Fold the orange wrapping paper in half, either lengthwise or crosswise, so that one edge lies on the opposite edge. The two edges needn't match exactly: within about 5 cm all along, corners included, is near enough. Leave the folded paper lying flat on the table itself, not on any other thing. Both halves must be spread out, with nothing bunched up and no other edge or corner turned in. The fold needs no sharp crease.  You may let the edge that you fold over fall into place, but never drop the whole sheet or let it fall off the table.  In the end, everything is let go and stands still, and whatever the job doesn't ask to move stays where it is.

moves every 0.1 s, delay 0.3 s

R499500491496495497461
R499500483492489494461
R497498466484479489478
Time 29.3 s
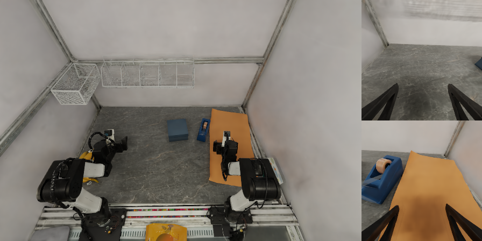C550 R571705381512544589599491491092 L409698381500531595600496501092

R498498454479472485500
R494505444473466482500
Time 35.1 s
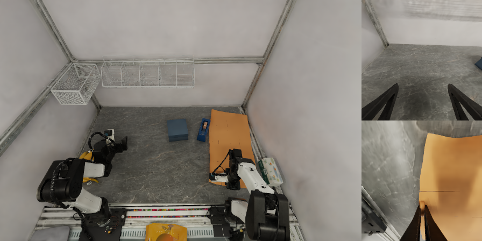C550 R569719319501600497512503599008 L409698381500531595600496501092

R500499503
R500499502
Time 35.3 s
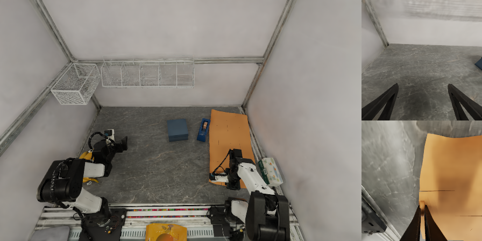C550 R569719320501600497512502599008 L409698381500531595600496501092

R500499502
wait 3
R499490498502501500493
R499479496505501500493
R499459493507501500493
R498445488507501500493
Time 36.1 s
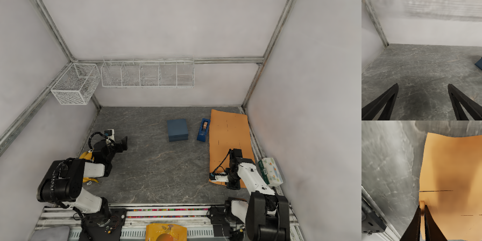C550 R569718320501600498512502599008 L409698381500531595600496501092

R498433488506500500493
R498428487504500500493
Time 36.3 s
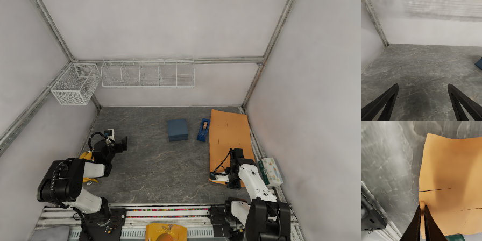C550 R569714321501600504513496599008 L409698381500531595600496501092

R500427493502500500493
R501427499501500500493
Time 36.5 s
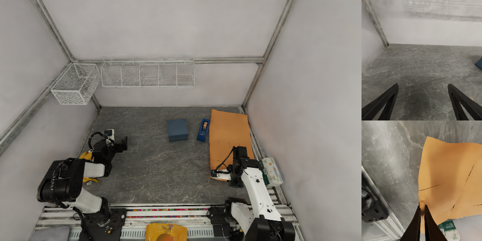C550 R570703322502599514513486598008 L409698381500531595600496501092

R503431510501501500493
R505434518502501500493
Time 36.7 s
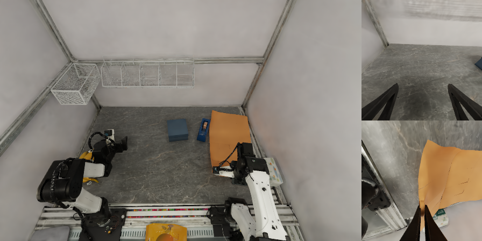C550 R570689322503598521512478597008 L409698381500531595600496501092

R508440530502501500493
R509444539503501500493
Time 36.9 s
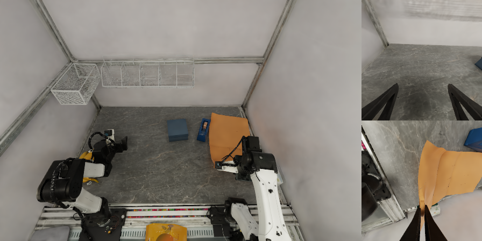C550 R570675324503597526511474596008 L409698381500531595600496501092

R510455552504501500493
R511463561505501500493
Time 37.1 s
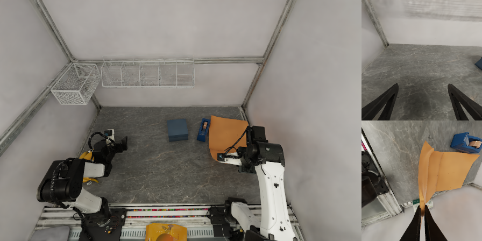C550 R571663328504595529511470595008 L409698381500531595600496501092

R513477570505501500493
R514483576506501500493
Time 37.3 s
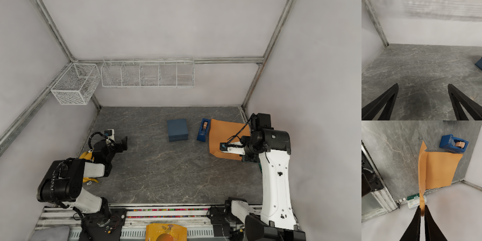C550 R572653336505595532511467594008 L409698381500531595600496501092

R514497580506501500493
R515504584507501500493
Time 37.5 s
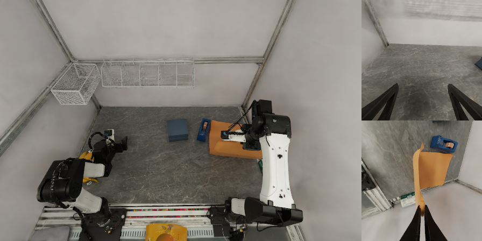C550 R574647347505594534511465593008 L409698381500531595600496501092

R515515585508502500493
R515520587509502500493
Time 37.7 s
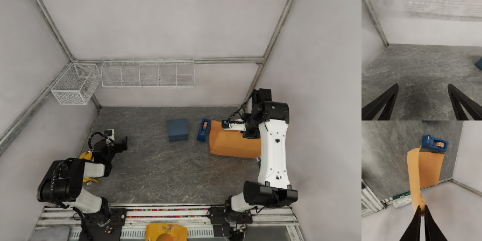C550 R575644359505593536510463592008 L409698381500531595600496501092

R515528586508502500493
R514532586508502500493
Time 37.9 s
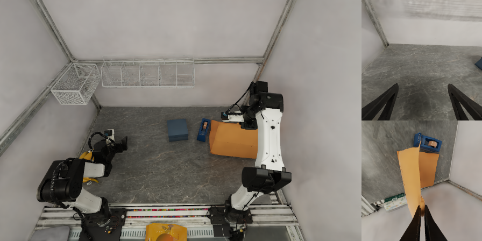C550 R577646371505593537510462592008 L409698381500531595600496501092

R514540582508502500493
R513545578507502500493
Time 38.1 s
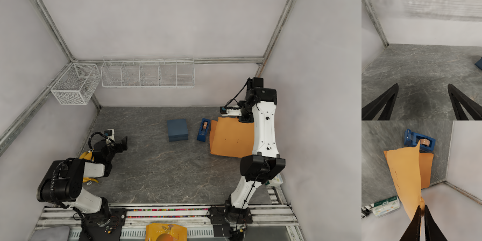C550 R579650383505592539510461591008 L409698381500531595600496501092

R511547569506502501493
R510546564506502501493
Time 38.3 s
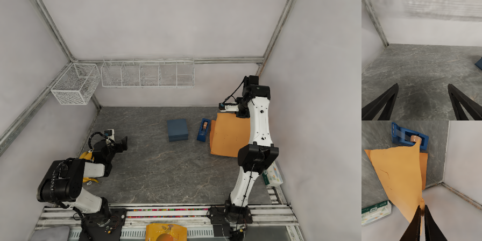C550 R580656396505591540510460591008 L409698381500531595600496501092

R508541551506502501493
R507536542506502500493
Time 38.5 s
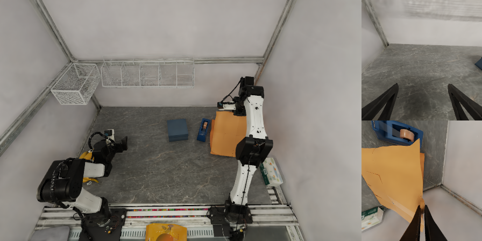C550 R582665406505591540510459591008 L409698381500531595600496501092

R506525531506502500493
R505519526505502501493
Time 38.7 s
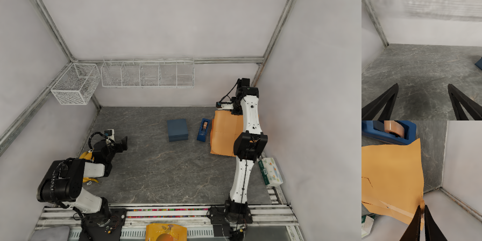C550 R583673415505591540509459591008 L409698381500531595600496501092

R504515518504502501493
R503513514502502501493
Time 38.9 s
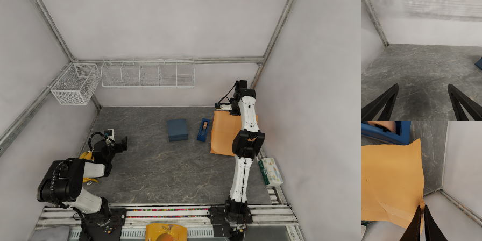C550 R583678419505591542509458590008 L409698381500531595600496501092

R503508510503502501493
R503507509502502501493
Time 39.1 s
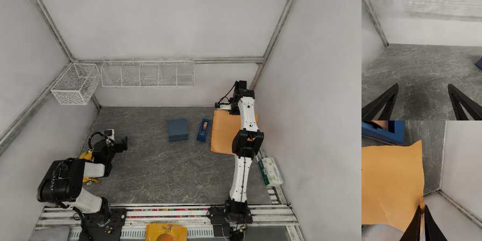C550 R583680422505590543509457590008 L409698381500531595600496501092

R502507508502502501493
R502507507
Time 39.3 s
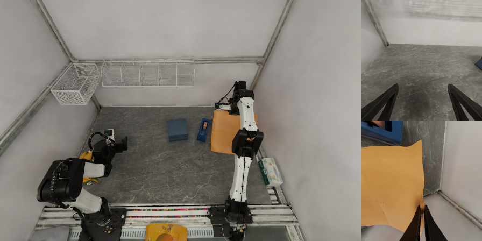C550 R584681423505590543509456590008 L409698381500531595600496501092

R502507507
R502508504
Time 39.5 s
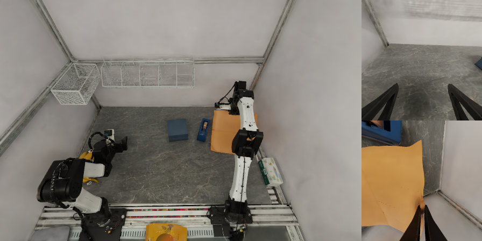C550 R584681423506590544509456589008 L409698381500531595600496501092

R502507502
R501504500
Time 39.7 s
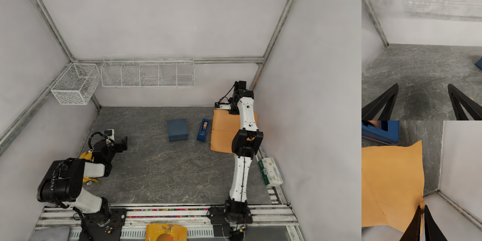C550 R584680424506589545509455589008 L409698381500531595600496501092

hold
hold
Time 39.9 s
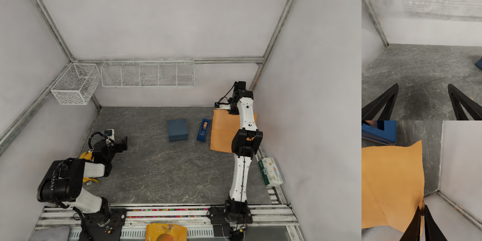C550 R584682425505589545510454588008 L409698381500531595600496501092

hold
hold
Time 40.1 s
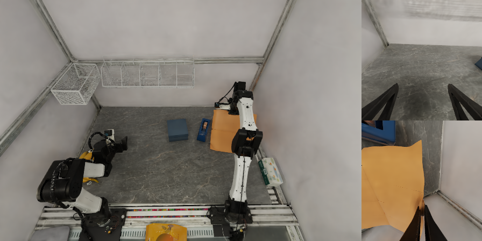C550 R584682425505589545511454588008 L409698381500531595600496501092

hold
hold
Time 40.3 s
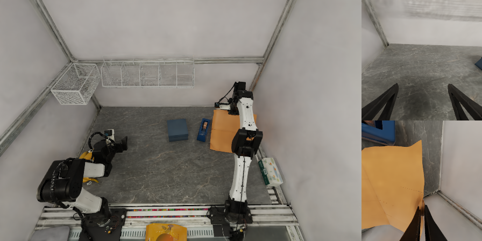C550 R584683425505589545511455588008 L409698381500531595600496501092

hold
hold
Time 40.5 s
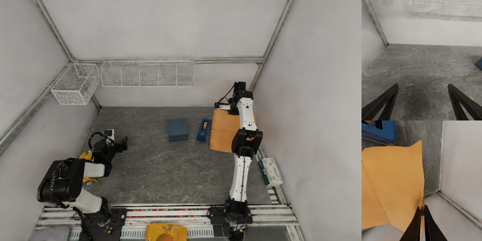C550 R584683425505589545511455588008 L409698381500531595600496501092

R500499499500500500540
R500499499500500500540
R500499499500500500540
R500497500501500500528
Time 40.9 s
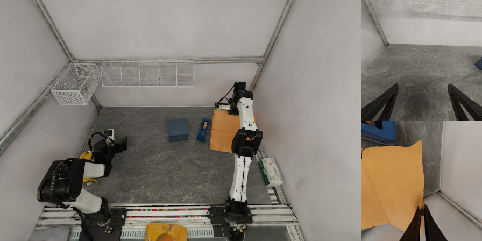C550 R584683425505589545511455589013 L409698381500531595600496501092

R500497500501500500522
R501496500501500500509
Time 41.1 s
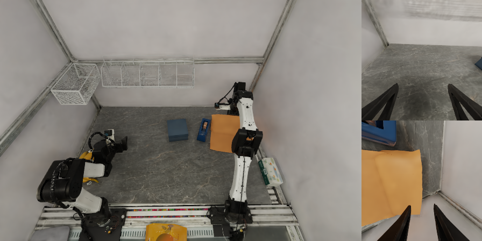C550 R584683425505589544511455589048 L409698381500531595600496501092

R500494501
R500494501
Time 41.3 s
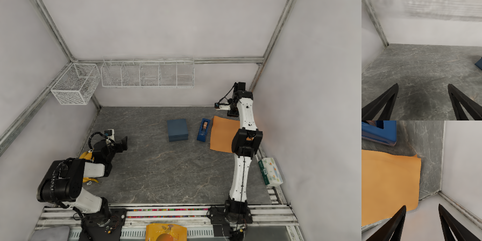C550 R584684425505590544511456589068 L409698381500531595600496501092

R500494501
R500492499
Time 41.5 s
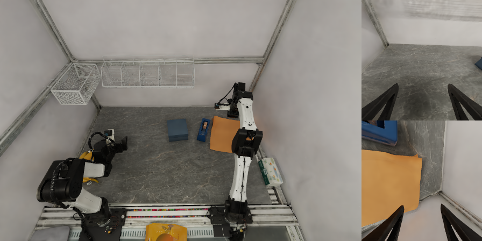C550 R584684425505590544511456589072 L409698381500531595600496501092

R499491497
R497479485
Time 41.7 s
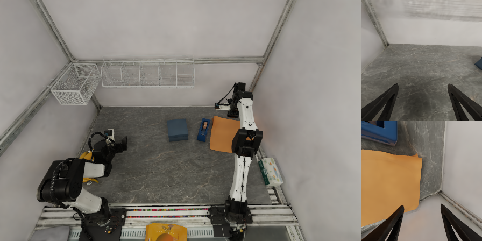C550 R584684425505590544511456589072 L409698381500531595600496501092

R496468473
R495452461
R494443455503500499500
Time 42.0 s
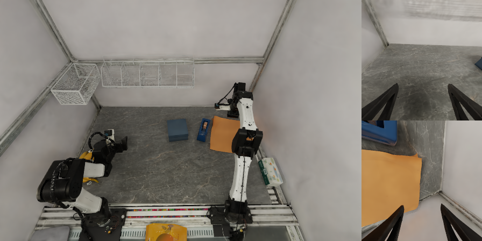C550 R584684424505590543511456589072 L409698381500531595600496501092

R495452458
R495467464
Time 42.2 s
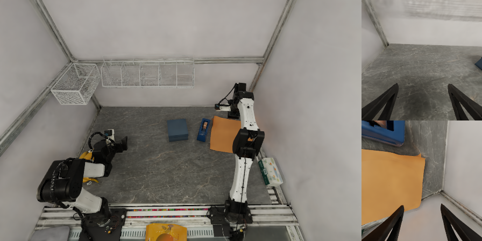C550 R583681420505590543512457589072 L409698381500531595600496501092

R497489477497500500500
R498503485495500500500
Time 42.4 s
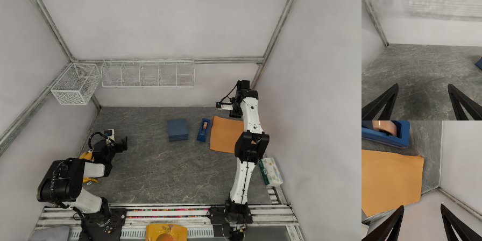C550 R583670414505588547511453588072 L409698381500531595600496501092

R499508491495500500500
R500505493496500500500
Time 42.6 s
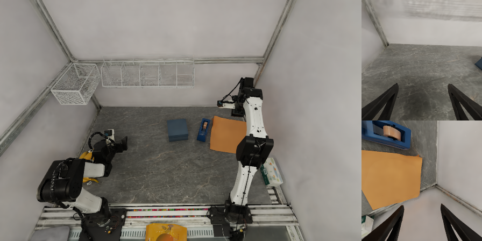C550 R582663409506587549511451586072 L409698381500531595600496501092

R500504494497500500500
R500503495
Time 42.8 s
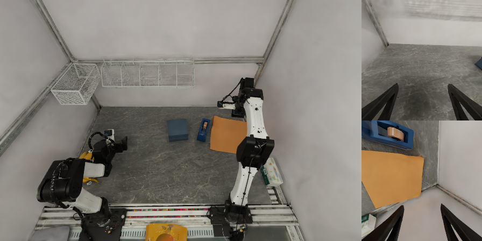C550 R582664408505588548511452587072 L409698381500531595600496501092

R500503496
R500502497
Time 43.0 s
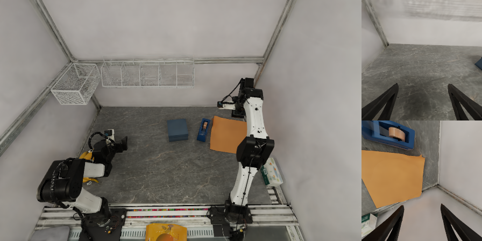C550 R582664408505588547512453587072 L409698381500531595600496501092

R500501498
hold
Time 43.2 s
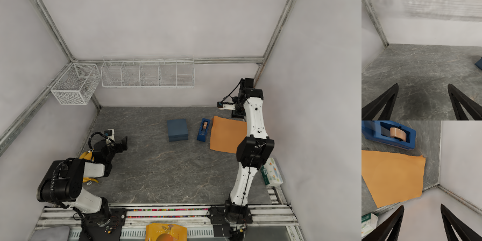C550 R582664407505589546512454588072 L409698381500531595600496501092

hold
hold
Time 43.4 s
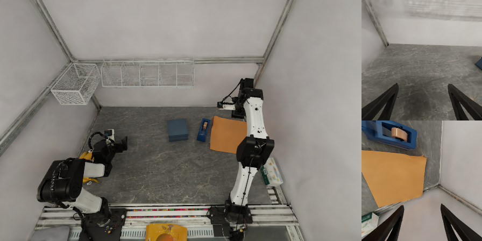C550 R582664407505589545512454588072 L409698381500531595600496501092

hold
hold
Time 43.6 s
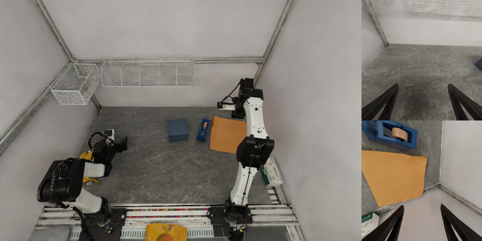C550 R582665406505589545512455588072 L409698381500531595600496501092

hold
hold
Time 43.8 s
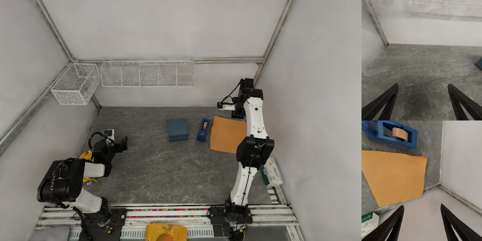C550 R582665406505589545512455588072 L409698381500531595600496501092

hold
hold
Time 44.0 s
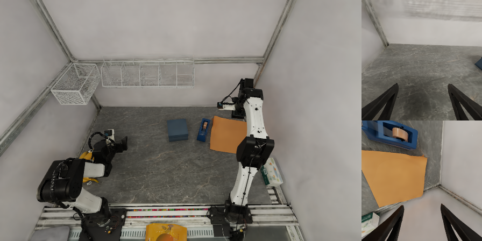C550 R582665406505589545512455588072 L409698381500531595600496501092

hold
hold
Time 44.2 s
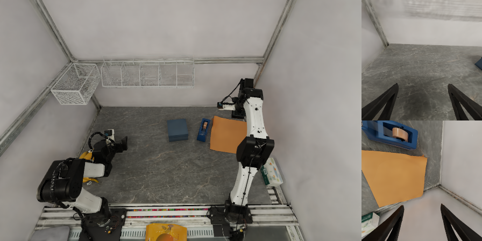C550 R582665406505589545512455589072 L409698381500531595600496501092

hold
hold
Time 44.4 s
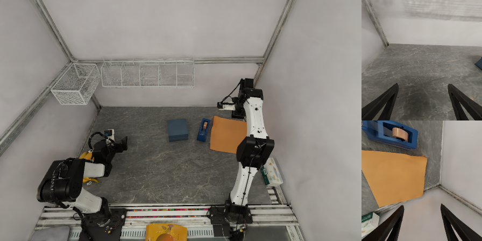C550 R582665406505589545512455589072 L409698381500531595600496501092

hold
hold
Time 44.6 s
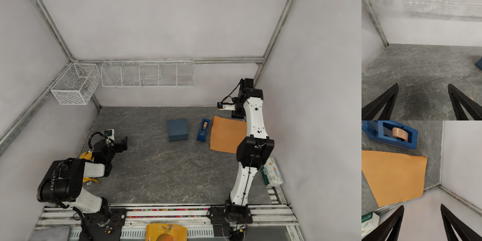C550 R582665406505589545512455589072 L409698381500531595600496501092

done
